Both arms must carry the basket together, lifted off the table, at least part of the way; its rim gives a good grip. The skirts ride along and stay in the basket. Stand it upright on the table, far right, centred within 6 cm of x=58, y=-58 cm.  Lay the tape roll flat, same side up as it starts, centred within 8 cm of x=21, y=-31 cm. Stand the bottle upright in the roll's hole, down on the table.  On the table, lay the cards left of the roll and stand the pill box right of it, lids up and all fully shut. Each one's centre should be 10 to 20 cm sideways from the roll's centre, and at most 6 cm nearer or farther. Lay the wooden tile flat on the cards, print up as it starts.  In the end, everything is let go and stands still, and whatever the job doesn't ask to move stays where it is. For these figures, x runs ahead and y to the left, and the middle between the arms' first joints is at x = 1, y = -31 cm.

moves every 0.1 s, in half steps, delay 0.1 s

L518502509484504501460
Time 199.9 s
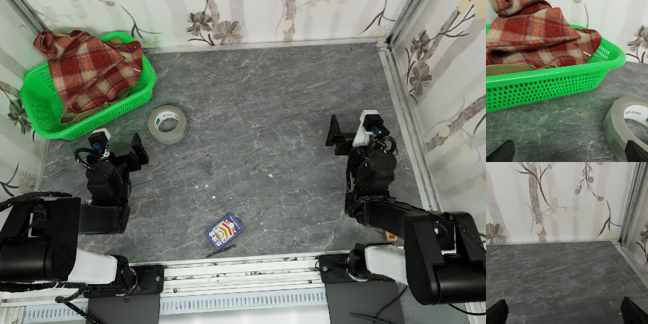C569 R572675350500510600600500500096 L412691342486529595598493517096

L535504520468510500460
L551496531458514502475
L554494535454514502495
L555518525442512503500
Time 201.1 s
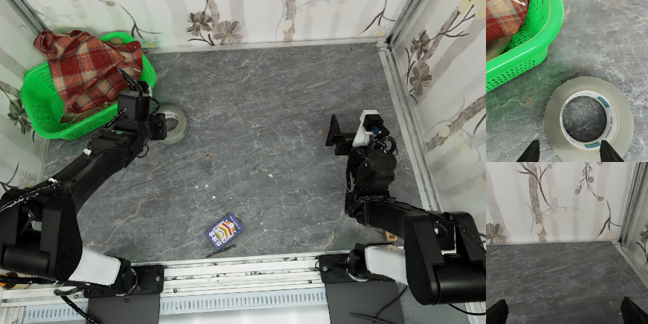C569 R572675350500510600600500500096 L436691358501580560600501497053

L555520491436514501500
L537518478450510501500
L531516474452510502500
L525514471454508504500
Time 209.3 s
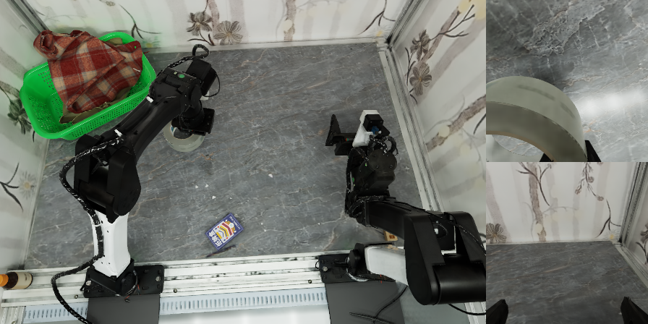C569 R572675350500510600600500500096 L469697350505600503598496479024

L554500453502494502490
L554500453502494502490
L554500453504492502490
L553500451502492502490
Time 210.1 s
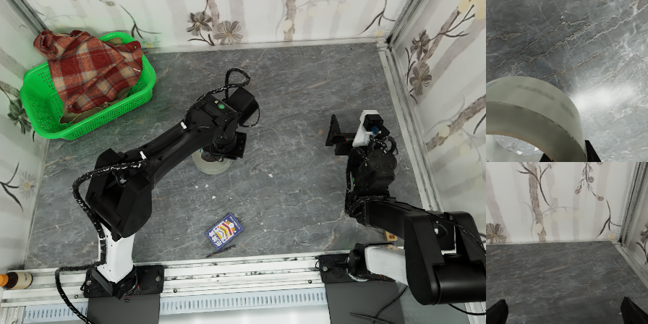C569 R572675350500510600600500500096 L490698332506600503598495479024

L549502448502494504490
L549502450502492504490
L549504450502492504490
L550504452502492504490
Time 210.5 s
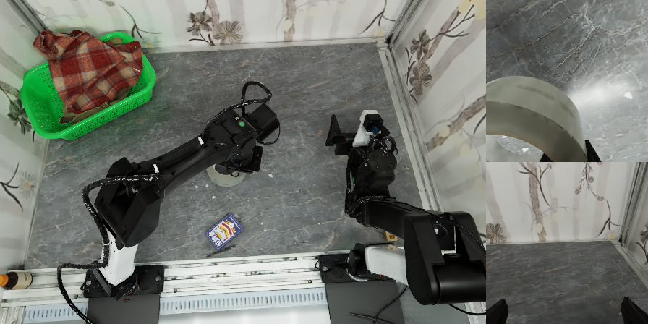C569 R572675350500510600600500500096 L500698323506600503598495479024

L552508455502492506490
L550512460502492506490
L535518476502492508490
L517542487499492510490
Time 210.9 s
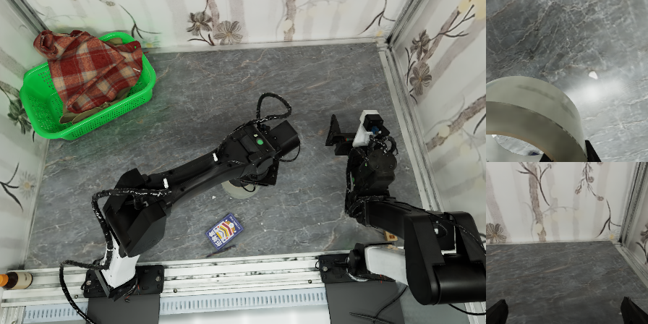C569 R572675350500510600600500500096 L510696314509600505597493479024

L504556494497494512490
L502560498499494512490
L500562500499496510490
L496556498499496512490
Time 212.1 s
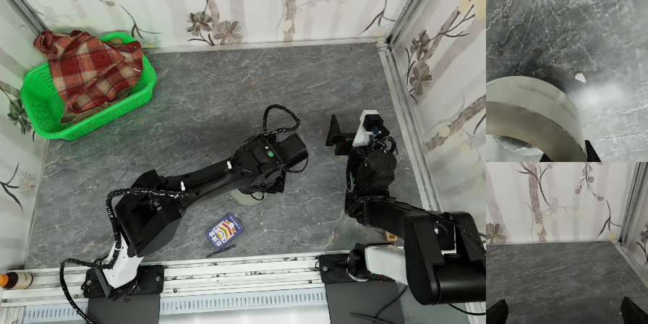C569 R572675350500510600600500500096 L514704313509599505598492481024

L484542499497500512490
L484538499497500512490
L484538499497500512490
L484534497497500512490
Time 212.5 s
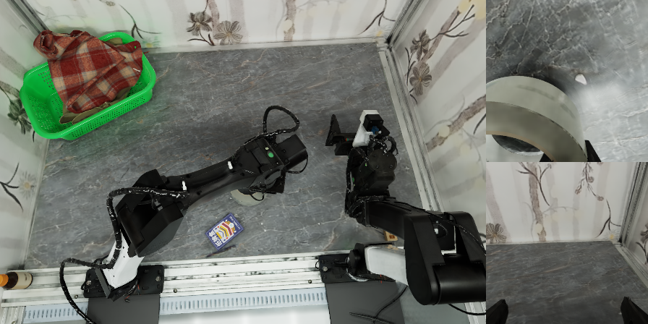C569 R572675350500510600600500500096 L514706313508600505598493481024

L488524497498500510490
L492510500
hold
hold
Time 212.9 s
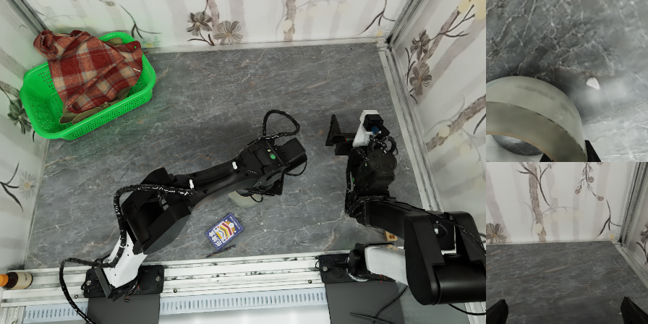C569 R572675350500510600600500500096 L513710313504600504598497482024

hold
hold
hold
hold
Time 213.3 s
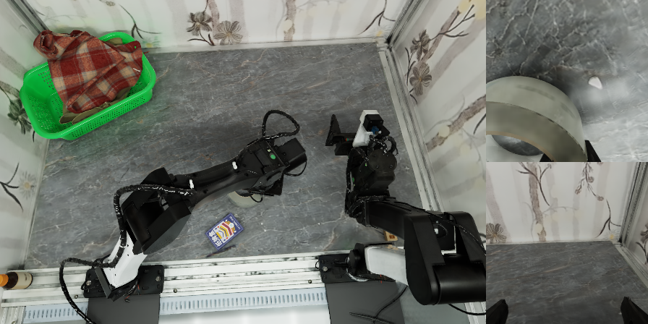C569 R572675350500510600600500500096 L512710312503600504598497482024

hold
L504498500
L504498502502500498521
L504498502502500498521
L504498500500500498519
L504498500
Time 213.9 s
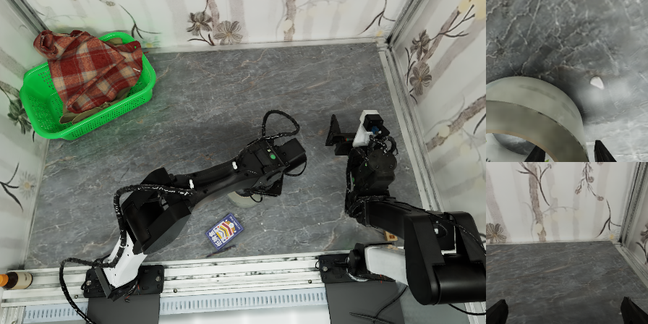C569 R572675350500510600600500500096 L512710312503600504598498482043

L504498498
L504498500
L504498500
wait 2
L502470500
L502442500
L490422503
L474414505
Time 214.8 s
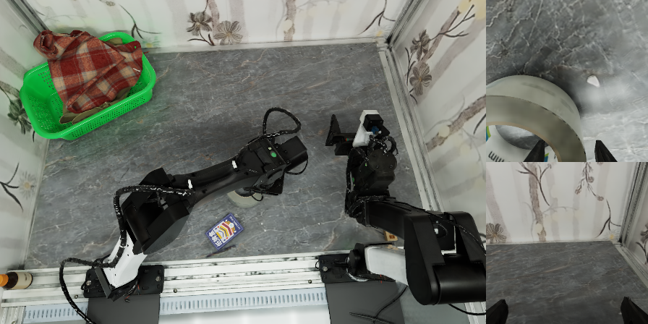C569 R572675350500510600600500500096 L513706313503600505598498482044

R472502505494496506460 L442428505504508504512
R445506509490492509460 L421436514510514506512
R423506514485490513479 L407450521516518509507
R423496520485494517500 L399468523517520513500
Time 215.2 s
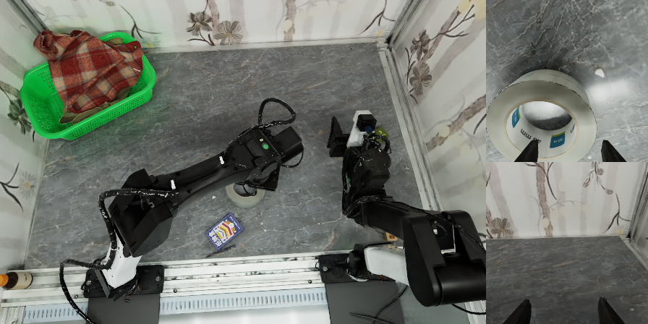C569 R566677350495514599600502505056 L507698314502600506598499479055

R427496522485498517500 L401482527519522515500
R429500520483498519500 L406484531521524513500
R431506519479498517500 L408482535523524511500
R431512519477498517500 L410478538525526511500
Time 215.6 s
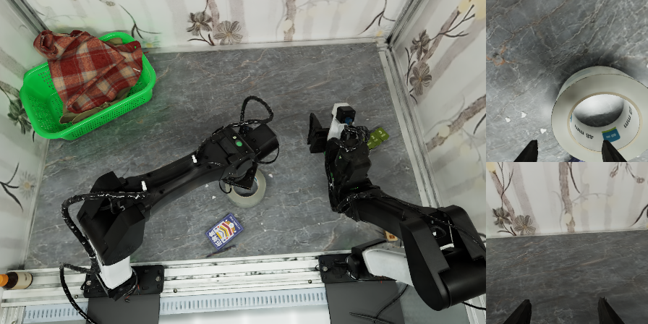C569 R552677353487520597599510512056 L491696317496599511595507470056

R429514518477498517500 L412478538526526509500
R427514518477498517500 L412480538525526511500
R425514518477496517500 L412482538525526511500
R425510518479496517500 L414482538525526513500
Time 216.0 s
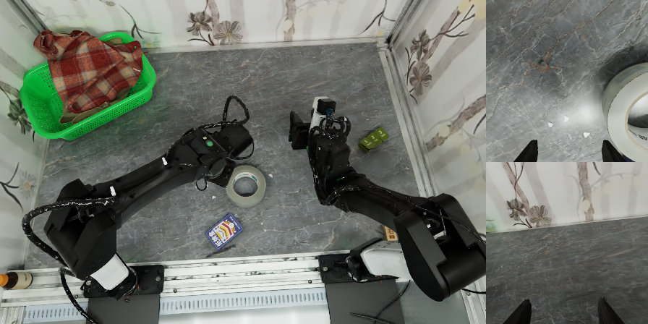C569 R539678355480529594597519515056 L477694320493598519591515461056

R423508518479496517500 L414482538525526513500
R423510518479496517500 L414482540525526513500
R421508518479494517500 L414482540527526513500
R421508518479494517500 L414482540527526513500
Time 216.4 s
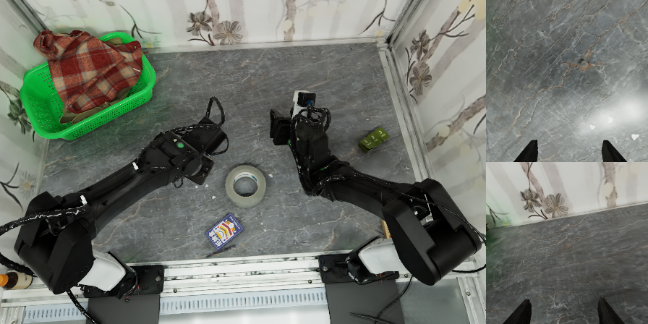C569 R525680358473536589594528518056 L463693324489596527585523453056

R417508516479494517500 L416480540527526513500
R413506514479492517500 L418480542527526513500
R411506512479490517500 L418480542527526513500
R413506512479490517500 L418480540527528513500
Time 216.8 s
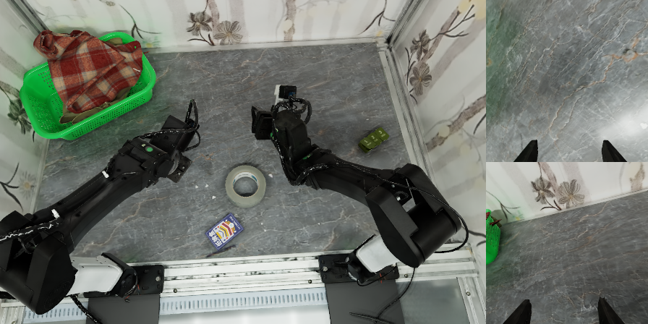C569 R511682361465542584591538518056 L447692329487592537578532447056

R413508512477488517500 L420478540527528513500
R411508510477488517500 L422478542527528513500
R409508509477488517500 L428478542527530511500
R410508507477488517500 L430478543527532511500
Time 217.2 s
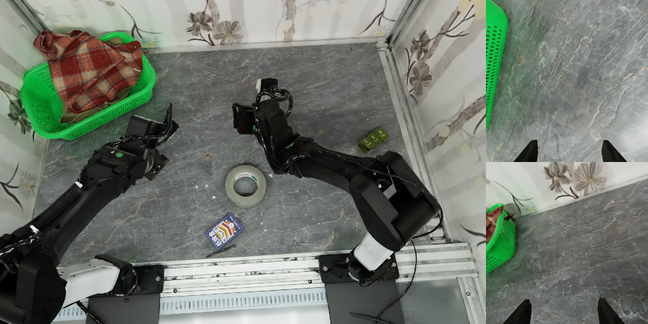C569 R499683364458546578587546519056 L434691332485588545572541444056

R410508507477488517500 L432476543527532511500
R410508507477488517500 L432474545529534511500
R410508507477488517500 L434472545529534511500
R408508507477486517500 L434472545531534514500
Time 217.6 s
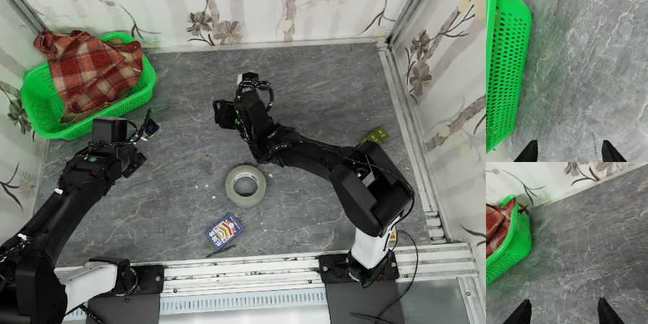C569 R485684366450549571581555519056 L420691335484584551564549440056

R410508505477486517500 L436470547531534514500
R410508505477486515500 L436468547531534514500
R410508503477486515500 L434468547531536514500
R410506501477486515500 L436474547529536513500
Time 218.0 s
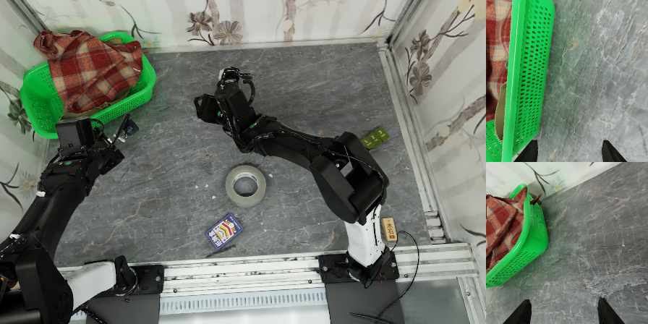C569 R470685369441551563575564518056 L404689340485578561553558439056

R438506497483490511500 L462482538523530511500
R444508495484490509500 L470478539525528511500
R448506497486492507500 L472470539526526509500
R444502503486490509500 L468470538526524509500
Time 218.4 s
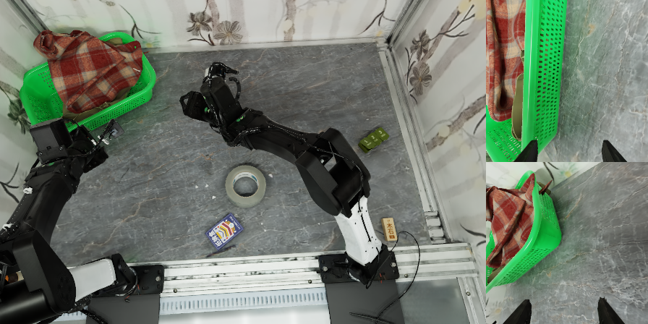C569 R460687370436552556570570516056 L397689342489574566545563436056

R454502498490492507500 L470472533522520507500
R462504494490492505500 L478464537524520509500
R468504494490494503500 L480458539526518509500
R466500498492494504500 L478456537526516509500
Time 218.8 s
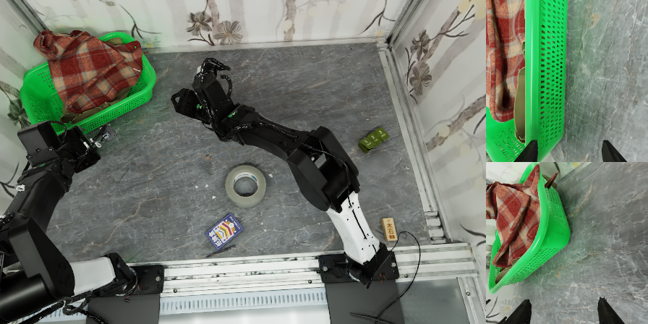C569 R455687371433552553567573514056 L392691342491573567541564435056

R470500496492494504500 L478458535524514507500
R472500497494494504500 L482460533522514507500
R474502495492494504500 L482460533522512507500
R472502497494494504500 L482462531522512507500
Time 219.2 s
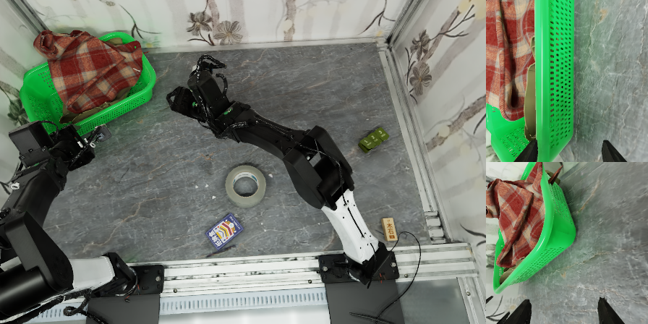C569 R452687372431552550566574513056 L389690344493571570537567436056

R474502495494494504500 L485464529522510507500
R480500495496496502500 L489464527520510505500
R486500493 L495464528518508505500
R488498493 L497464526518508505500
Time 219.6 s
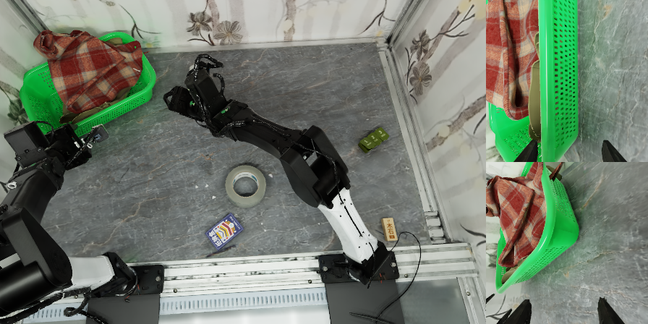C569 R450688372430552549564575512056 L387690344493570571535569436056

R490496496 L497466526516506505500
R490496496 L497468524516506503500
R490496498 L495470522514504503500
R494500498 L497478514512502503500
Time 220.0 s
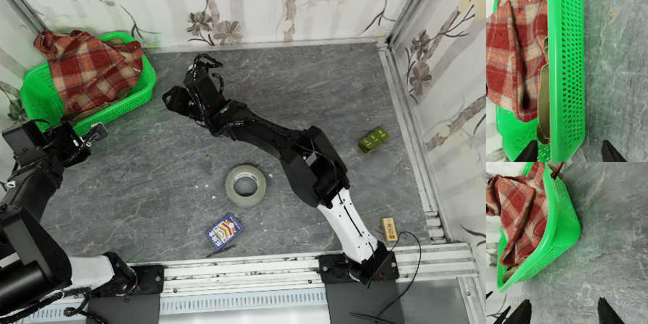C569 R449687371429552548564576513056 L387687346494567574534571438056

R498504498 L498488508506502502500
R502504500 L500496502
hold
hold
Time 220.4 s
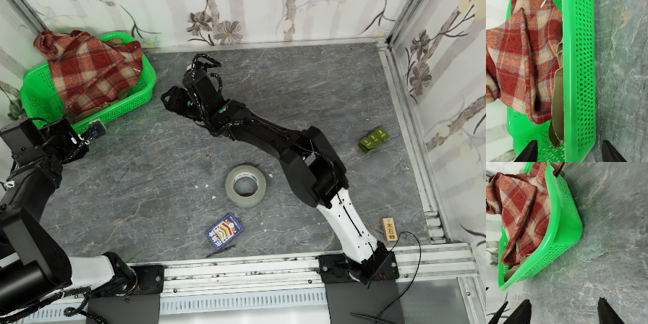C569 R448687371429552547564576513056 L387685348495564577532574441056

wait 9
L505512514500496500500
L511520529500492498500
L509520528500490498500
L506520532500492498500
L496510532504492500500
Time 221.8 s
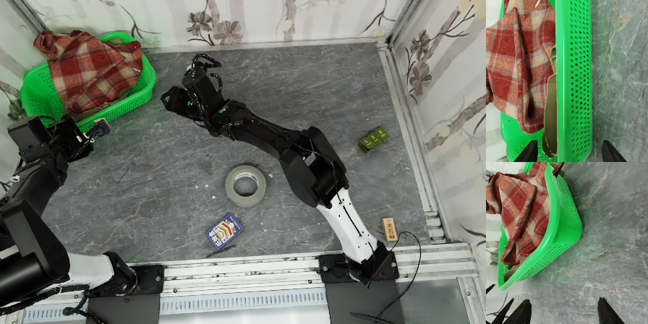C569 R448687371429552547564576513056 L389688350495565576533573440056

L494508532504492502500
L495504530504494502500
L497498528506496502500
L495498528506496502500
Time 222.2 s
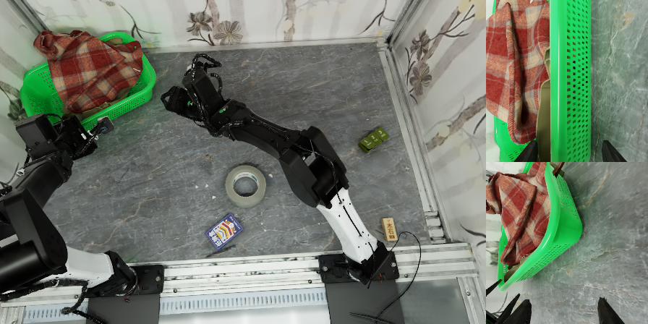C569 R448687371429552547564576513056 L389692353493566575534572440056

L495500526506496502500
L497502526
L497500526
L497496522
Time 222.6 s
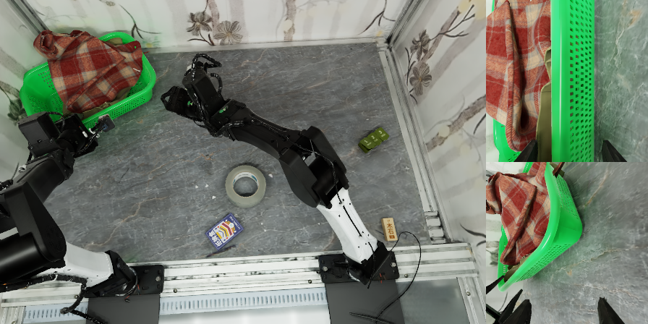C569 R448687371429552547564576513056 L388693356493565575534573440056

L497492518
L499492512
L499494512
L499494512
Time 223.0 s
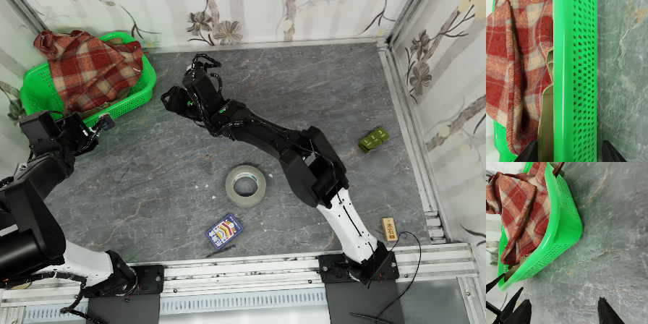C569 R448687371429552547564576513056 L388693356493565576534573441056

L499494510
L500494508502496500460
L498496506502498500460
L498498504500498500463
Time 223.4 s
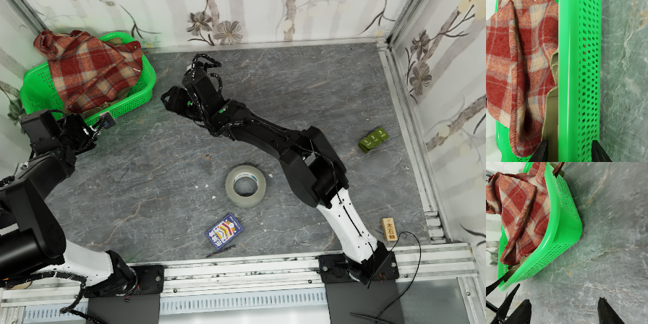C569 R448687371429552547564576513056 L388692358492564577534574442028

L500502500500500500483
L500502500500500498484
L500502500500500498484
L500502500498500498484
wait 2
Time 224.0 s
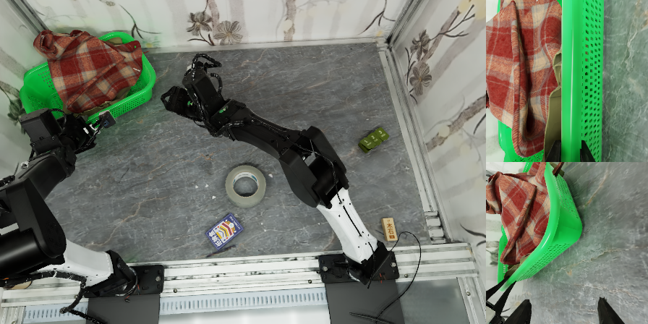C569 R448687371429552547564576513056 L388692358491564577534574442017

hold
L502502496
hold
L502502496
L502502498
L502502498
L502502498
L502502498
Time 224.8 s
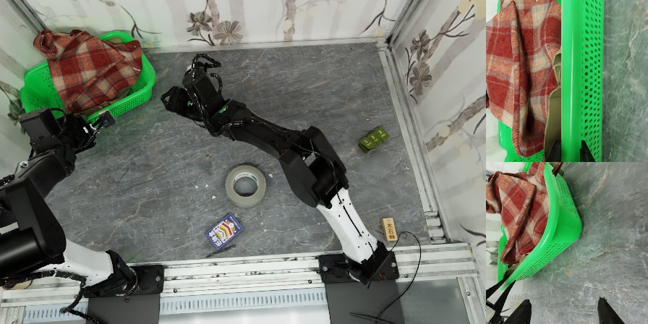C569 R448688371429552547564576513056 L388692358491564577534574442017

L504502498
L504502498
L502502496
L502502496
L502502498
L504502498
L502502498
L502502498
L502502498
L502502498
L502502498
L502502498
L504502498
L502502498
L502502498
L511500477
L522498457
L533500436
L538500424
L527500445
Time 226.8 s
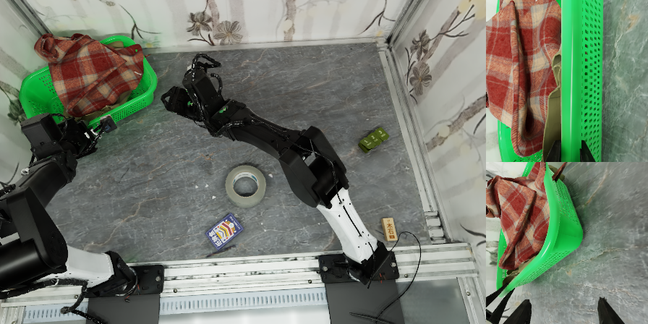C569 R448688371429552547564576513056 L390692353491564576534574442017

L522500455
L520500461
L522500457
L520500465
